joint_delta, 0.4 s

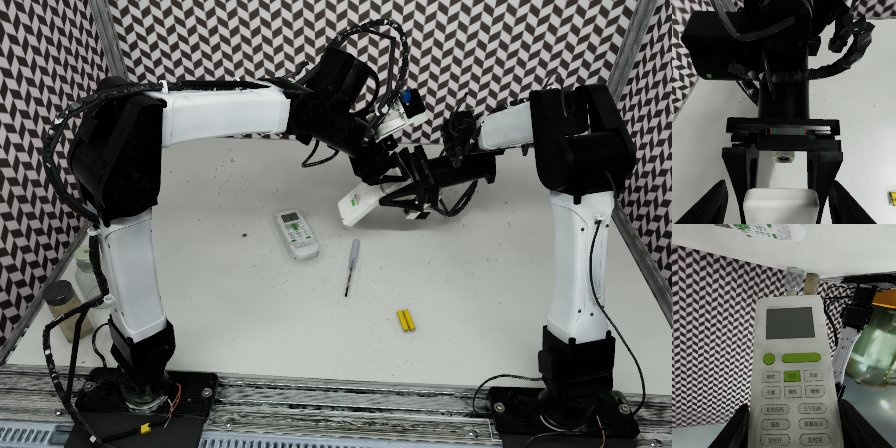R joints 14 115 79 -39 -80 91, 334 -41 163, -22 96 -18, -94 -26 -22, 55. L joints -43 98 82 -24 15 29, 327 -63 225, 35 -70 -62, -94 -27 -22, 66. Camera -393 4 707, 75 4 -66, 5 -100 0

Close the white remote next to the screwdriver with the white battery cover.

R500500500500500500458 L498496500505498499501
